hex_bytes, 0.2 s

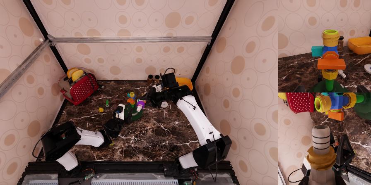R 29 576 424, -78 59 21, 54 80 -26, 31. L -75 694 447, 35 -1 94, 94 -1 -35, 62. Camera 878, 1 77 64, 100 -1 0

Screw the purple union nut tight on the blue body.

800800800800800800C4A8027FE7F98008008004C8
